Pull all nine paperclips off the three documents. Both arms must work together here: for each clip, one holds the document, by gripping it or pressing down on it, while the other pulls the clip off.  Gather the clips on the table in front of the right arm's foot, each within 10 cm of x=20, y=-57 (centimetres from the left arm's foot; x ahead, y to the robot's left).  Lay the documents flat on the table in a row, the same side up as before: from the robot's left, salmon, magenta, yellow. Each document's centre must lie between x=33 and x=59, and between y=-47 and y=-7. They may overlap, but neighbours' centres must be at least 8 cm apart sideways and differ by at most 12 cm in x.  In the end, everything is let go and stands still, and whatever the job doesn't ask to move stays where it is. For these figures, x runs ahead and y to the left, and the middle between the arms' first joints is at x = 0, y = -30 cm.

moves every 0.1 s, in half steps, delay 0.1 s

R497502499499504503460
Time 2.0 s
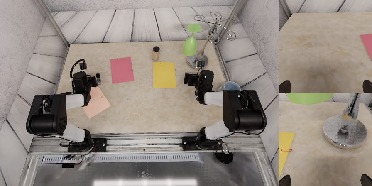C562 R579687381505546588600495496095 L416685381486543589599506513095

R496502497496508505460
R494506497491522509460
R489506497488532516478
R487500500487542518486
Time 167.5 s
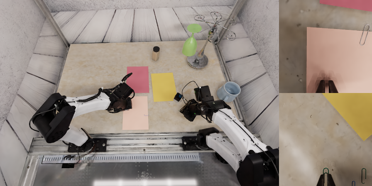C562 R553696322463589526561502579006 L475705334520595524597478509004

R528530485496506493500 L480540476486500508500
R524524489499504494500 L480540476486500508500
R520520494502502495500 L480540476486500508500
R518516495504500495500 L480540476486500508500
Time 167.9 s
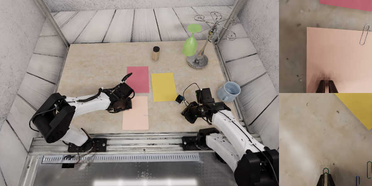C562 R556700320465590524563504578006 L475705334520595524597478509004

R516516496504500495500 L480540476486500508500
R514514497 L480540476486500508500
R511510499503500496523 L480540476486500508500
R510508497503500496523 L480540476486500508500
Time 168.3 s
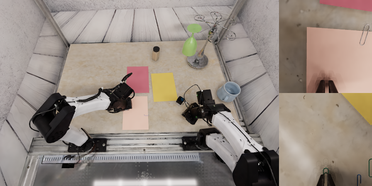C562 R557702319466591525563503578010 L475705334520595524597478509004

R508504498504500498515 L480540476486500508500
R508504498 L480540476486500508500
R508504498 L480540476486500508500
R505504497 L480540476486500508500
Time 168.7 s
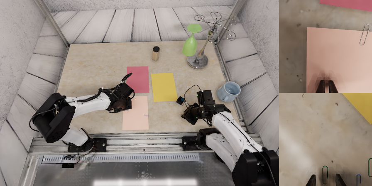C562 R557702319466591525563502578029 L475705334520595524597478509004

R505504497 L480540476486500508500
R505504497 L480540476486500508500
R505504497 L480540476486500508500
R505504497 L480540476486500508500
R505504497 L480540476486500508500
R505504497 L480540476486500508500
R505502497 L480540476486500508500
R504500498 L480540476486500508500
L480540476486500508500
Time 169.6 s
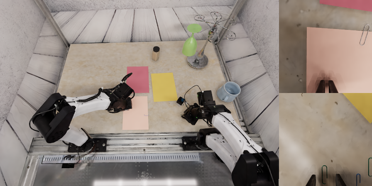C562 R558702319466590526563501578029 L475705334520595524597478509004

R503502496 L480540476486500508500
R503502496 L480540476486500508500
R503502496 L480540476486500508500
R503502496 L480540476486500508500
R503502496 L480540476486500508500
R503502496 L480540476486500508500
R503502496 L480540476486500508500
L480540476486500508500
L480540476486500508500
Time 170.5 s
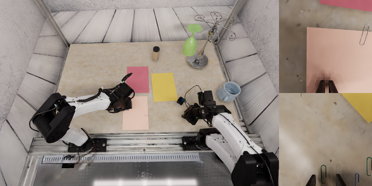C562 R558702320466590527563501578029 L475705334520595524597477509004

L480540476486500508500
L480540476486500508500
L480540476486500508500
L480540476486500508500
L480540476486500508500
L480540476486500508500
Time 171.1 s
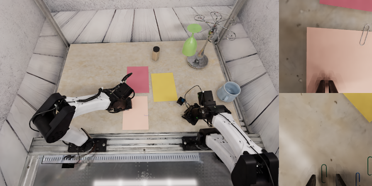C562 R558702319466590526563501578029 L475705334520595524597477509004

L480540476486500508500
L480540476486500508500
R500488500499504498500 L487532484488500504500
R498476501499506498500 L493524490492500502500
R499460503497514499500 L502504499499506498500
R500444509499520498500 L509486509504512495500
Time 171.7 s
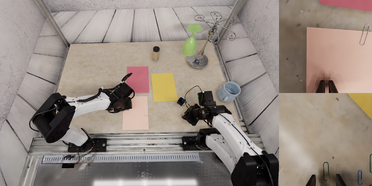C562 R558702318467591525564502577029 L475705334520595524597477509004

R501452511498528496500 L509472509505526497500
R501468506495532496500 L510456510509540500500
R504484503493534495500 L510442510510550501500
R506488506494536497500 L512430509513556502500
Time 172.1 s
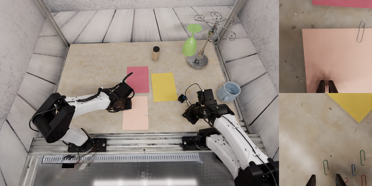C562 R558696318470591528571502571029 L475704334520595523598479499004

R507484512496538497500 L512436501514558501518
R505482518500538496500 L510450490513560502518
R503480519501538497500 L512468471511560503511
R503480519501538497500 L516474457511562503500
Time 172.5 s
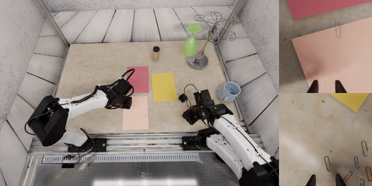C562 R558697317476593527580504559029 L476698334523595523595483473022

R503482519501540497500 L522476445513562502500
R503482519500540496500 L523482433511562503500
R497482520500538496505 L521488430510560506500
R494482523502540495505 L519490433510558506500
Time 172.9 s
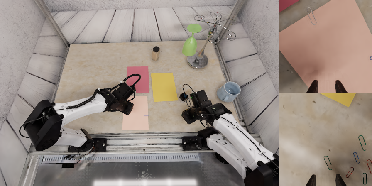C562 R558697317481594527588505546030 L479696327526594521584488446022

R468482533503540496500 L519490433512558505500
R445482546504540498500 L518488436512556505500
R425478559506538499500 L515488444511550503500
R415476571512540501500 L512488455511544503500
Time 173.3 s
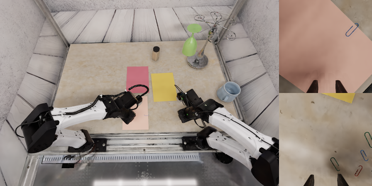C562 R553697317489597522594503535033 L483697316528595517565494425022

R410474573515540503500 L509490459511540503500
R435474560517532507500 L505490472507528501500
R434476558517530507500 L504496478504522500500
R430478556514528504500 L504504482504520500500
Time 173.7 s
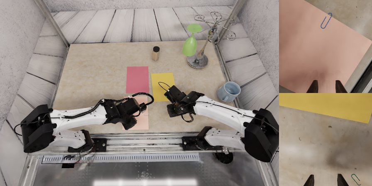C562 R542697323494597522597501523033 L485697310528595515551498414022

R411482559510526501500 L505510479504522500500
R429482550513522502500 L508504485505518497500
R433482548513524502500 L511508494504512495500
R430484547510524501500 L512514501503508494500
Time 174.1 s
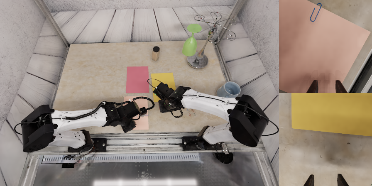C562 R531697329496597522599501514033 L484699307527595514545500410022

R415486553509526500500 L512522501502506495500
R438488540508520498500 L512516501502506495500
R442488536508520498500 L514510501503506494500
R439488535505522497500 L517506502502506492500
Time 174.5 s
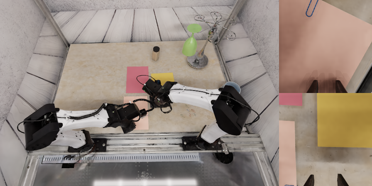C562 R520696334497597523600502506033 L483704307526595514544501410022

R421490543504524495500 L514510501502506492500
R438492533506518494500 L512506501502504495500
R444496530506518494500 L509510500500504496500
R444496530505520493500 L506514499
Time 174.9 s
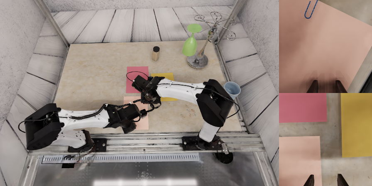C562 R508695339498597523600502498033 L484705307527595515543501410022

R430496538503522494500 L504518498
R445498529505518493500 L504518498
R457504521505514493500 L500522496497504499500
R466510516504512491500 L497524495496504502500
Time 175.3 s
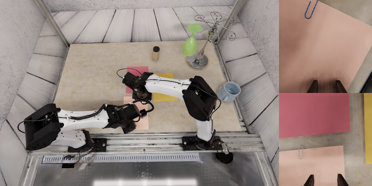C562 R498695344500598522599502490033 L484705307528595515543501410022

R461512521504512491500 L494526494497504504500
R461514521505510493500 L493526492497504504500
R470510516505508493500 L492524493496504505500
R482506509505506493500 L492524493496504505500
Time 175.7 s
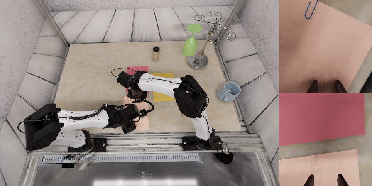C562 R492697347502598521599501486033 L484705307528595515543501410022

R484506509505504493500 L488526491496504505500
R486508508506504494500 L487526489496504505500
R482512509506504494500 L484528488495504507500
R482514509506502494500 L480532488493504508500
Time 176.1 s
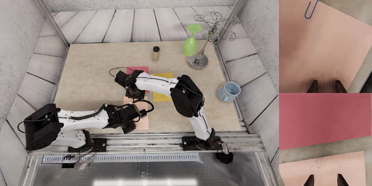C562 R490698348503598520599500484033 L484705307528595515543501410022

R481514510508502493500 L479532486494504510500
R486508508508502493500 L476534486494504510500
R489504506508502493500 L475534484492504511500
R494502506506502494500 L474534485492504511500
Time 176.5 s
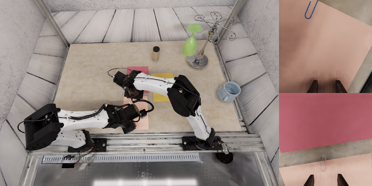C562 R488700348503598520599500484033 L484705307528595515543501410022

R495502507509502495500 L474534485492504511500
R497504506509502495500 L475534484492504511500
R497504506508502493500 L475534484492504511500
R497504506508502493500 L475534484492504511500
R497504506506502494500 L474534485492504511500
R497504506506502494500 L474534485492504511500
R497504506506502494500 L475534484492504511500
R497504506509502495500 L475534484492504511500
R497504506509502495500 L475534484492504511500
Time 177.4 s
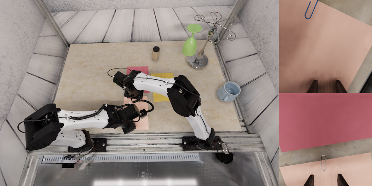C562 R488699348503598520599500484033 L484705307528595515543501410022

R497504506507502496500 L474534485492504511500
R496504505505500497500 L474534485492504511500
R496504505505500497500 L474534485492504511500
R496504505505500497500 L475534484492504511500
R496504505505500497500 L475534484492504511500
R496504505505500497500 L475534484492504511500
R496504505505500497500 L475534484492504511500
R496502505505500497500 L475534484492504511500
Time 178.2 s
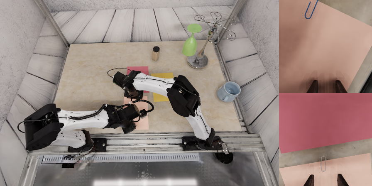C562 R488700348504598521599499483033 L484705307528595515543501410022

R496500505 L474534485492504511500
R496498505 L474534485492504511500
R496496505 L474534485492504511500
R497498504 L475534484492504511500
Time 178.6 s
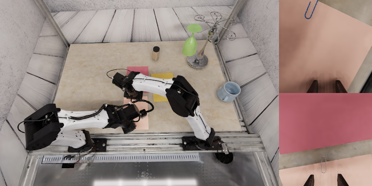C562 R488700349506597522599498484033 L484705307528595515543501410022

R497498504 L475534484492504511500
L475534484492504511500
L474534485492504511500
R496510502 L474534485492504511500
R496520502503498501500 L474534485492504511500
R498526501 L475534484492504511500
R502530499 L475534484492504511500
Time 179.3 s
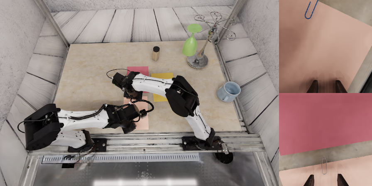C562 R488701349505597523599498484033 L484705307528595515543501410023

R505532497 L475534484492504511500
R505526497 L475534484492504511500
R505526497 L474534485492504511500
R507526496 L474534485492504511500
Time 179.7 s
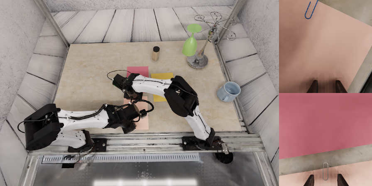C562 R487704349505597524599499484033 L484705307528595515543501410022

R509528495 L474534485492504511500
R509526495 L475534484492504511500
R507520496 L475534484492504511500
R509520495 L475534484492504511500
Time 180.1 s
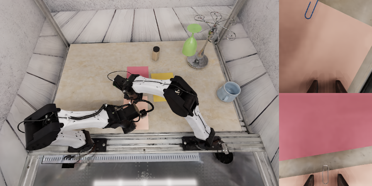C562 R487705349505597524599499484033 L484705307528595515543501410023

R509520495 L474534485492504511500
R509520495 L474534485492504511500
R507520496 L474534485492504511500
R509520495 L475534484492504511500
R509520495 L475534484492504511500
R509520495 L475534484492504511500
R509520495499498498473 L475534484492504511500
R509520495499498498473 L474534485492504511500
R511520494498498496486 L474534485492504511500
R510520493 L474534485492504511500
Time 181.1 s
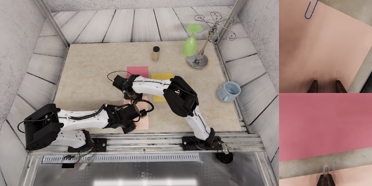C562 R487705350505597526599500484006 L484705307528595515543501410023

R510522493 L475534484492504511500
R510520493 L475534484492504511500
R508516493 L475534484492504511500
R506510494 L475534484492504511500
R504502500 L474534485492504511500
R503492505 L474534485492504511500
R502490517499500498500 L474534485492504511500
R503486526 L475534484492504511500
R505484534504500503500 L475534484492504511500
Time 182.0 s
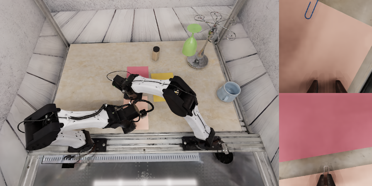C562 R487705350506597524599498484007 L484705307528595515543501410023

R505482543506502503500 L475534484492504511500
R507480551509502504500 L474534485492504511500
R507478560512504505500 L474534485492504511500
R509476568512504505500 L475534484492504511500
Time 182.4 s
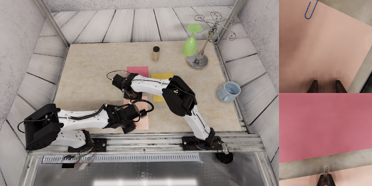C562 R487705350507597523599497485007 L484705307528595515543501410023

R509472575514506506500 L475534484492504511500
R509468568512504505500 L475534484492504511500
R507476542504498500500 L474534485492504511500
R511474517496494497500 L474534485492504511500
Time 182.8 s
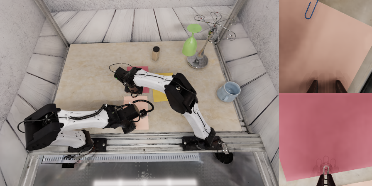C562 R488701360504596528598501481007 L484705307528595515543501410023

R516468500491492496500 L474534485492504511500
R546472480488492495500 L475534484492504511500
R568476466489494497500 L475534484492504511500
R567476468491496500500 L475534484492504511500
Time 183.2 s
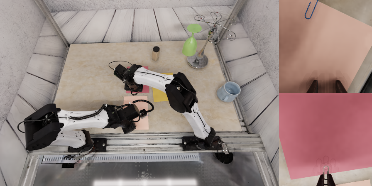C562 R490699360506596527599498484007 L484705307528595515543501410023

R565468469497498506500 L474534485492504511500
R561466474501498511500 L474534485492504511500
R574476465500496509500 L475534484492504511500
R554478478500498509500 L475534484492504511500
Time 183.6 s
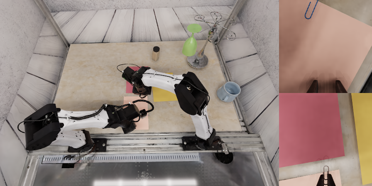C562 R503698353510597523599494484007 L484705307528595515543501410023

R550478480501498511500 L475534484492504511500
R552482479502498512500 L474534485492504511500
R572486466501496511500 L474534485492504511500
R553482476501498511500 L474534485492504511500
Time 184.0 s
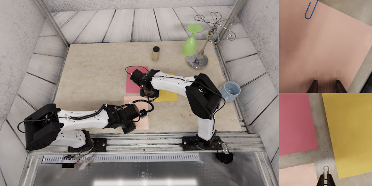C562 R513697349509597523599494484006 L484705307528595515543501410023

R550482480503498510500 L475534484492504511500
R551486477503496510500 L474534482492504511500
R571492464500496509500 L475534484492504511500
R556490472500496509500 L474534485492504511500
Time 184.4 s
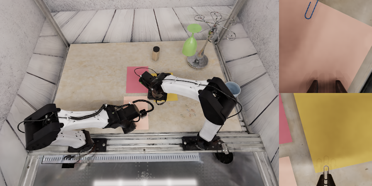C562 R523696344509597524599495484006 L484705307528595515543501410023

R552488474500496509500 L474534485492504511500
R556492472502496508500 L474534485492504511500
R572496461499496507500 L475534484492504511500
R556494470499498507500 L475534484492504511500
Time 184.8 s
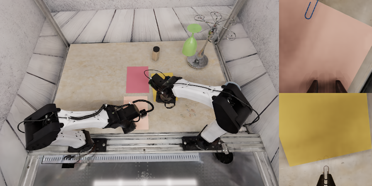C562 R534696339508597524599495484006 L484705307528595515543501410023

R553494472500496509500 L475534484492504511500
R557498467499494507500 L474534485492504511500
R573504458498496505500 L474534485492504511500
R551500468498496505500 L474534485492504511500
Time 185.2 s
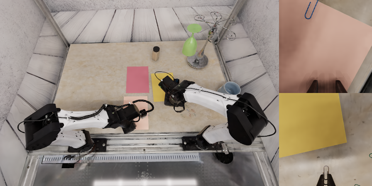C562 R544695335508597524599496483006 L484705307528595515543501410023

R541508471498494505500 L475534484492504511500
R537518471497492506500 L474534482492504511500
R540524469496494505500 L474534482492504511500
R531518477499494507500 L474534485492504511500
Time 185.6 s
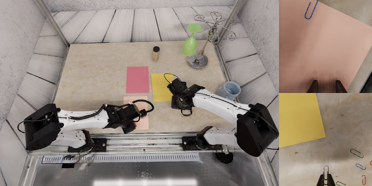C562 R552697331508597524598496483006 L484705307528595515543501410023

R516516487502494508500 L474534485492504511500
R509518491502494508500 L474534485492504511500
R505520493502496508500 L475534484492504511500
R503518494502496508500 L475534484492504511500
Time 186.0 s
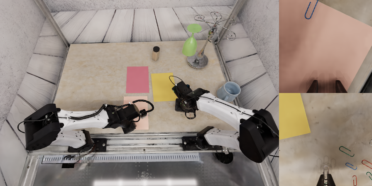C562 R557700328508597523599496484006 L484705307528595515543501410023

R503516496502496508500 L475534484492504511500
R501512497502496508500 L474534485492504511500
R501512497502498508500 L474534485492504511500
R500514496502498508500 L474534485492504511500
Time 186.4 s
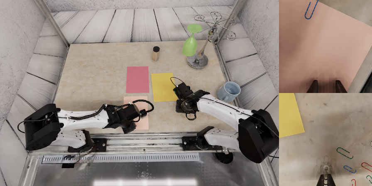C562 R558702328508597523599496484006 L484705307528595515543501410023

R499512494502498508523 L474534482492504511500
R497506495502498508523 L474534482492504511500
R495502498502498508514 L474534485492504511500
R495500498502498508500 L474534485492504511500
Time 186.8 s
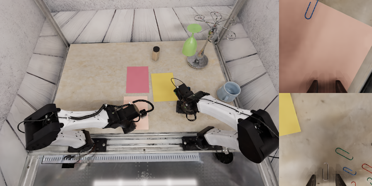C562 R558703327508597523599496484028 L484705307528595515543501410023

R495502498502498508500 L474534485492504511500
R496502497502498508500 L474534482492504511500
R496502497502498508500 L474534482492504511500
R495502496501498506500 L474534485492504511500
R495502496501498506500 L474534485492504511500
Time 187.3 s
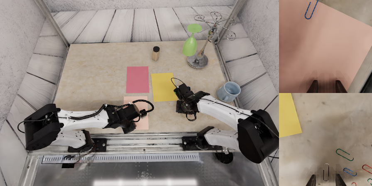C562 R558703328508597523599496484028 L484705307528595515543501410023

R495502496501498506500 L474534485492504511500
R497502495501498506500 L474534482492504511500
R497502495501498506500 L475534484492504511500
R497502495501498506500 L474534485492504511500
R497502495501498506500 L474534485492504511500
R497502495501498506500 L474534485492504511500
R496502497501498506500 L474534482492504511500
L474534482492504511500
L474534482492504511500
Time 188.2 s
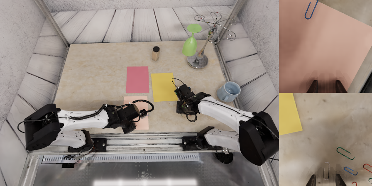C562 R558703327506597524599498485028 L484705307528595515543501410023

L474534485492504511500
L474534485492504511500
L474534485492504511500
L475534484492504511500
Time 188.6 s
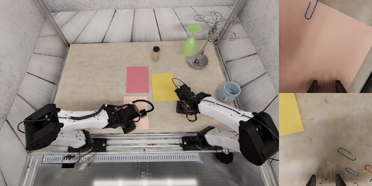C562 R558704327505597524599499485028 L484705307528595515543501410023

L474534482492504511500
R500492500501494502500 L482526487495504507500
R500486500501488502500 L491516491496504505500
R501472497505476504500 L500488496497496499500
R502462495505464504500 L509462500500490496500
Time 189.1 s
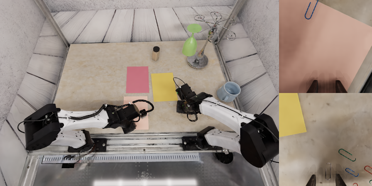C562 R558702328502597526599501488028 L484705307528595515543501410023

R501460493506452506505 L502446508500478496500
R500462491505446504505 L497426515500468496500
R488476491505444504500 L482432542501462493500
R478484489505444504500 L463448558500460496500
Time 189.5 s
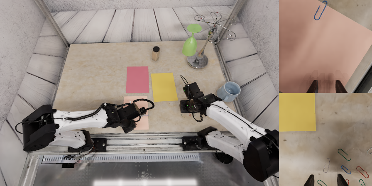C562 R559696328493595531600505507033 L484700308527595518552502414023

R475492491503452505500 L454472559499464498500
R467498490503456505500 L453478560499470498500
R462500489503460505500 L456476562500474496500
R456500490506460506500 L453474573501474493500
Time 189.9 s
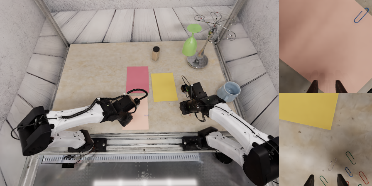C562 R556695327484594531596506529033 L476697317521595523568502427023

R461498496506470506500 L473474551501486493500
R458496498507470508500 L476472549502488492500
R456496499507468508500 L476472556502488492500
R448496496507462510500 L464472572502482492500
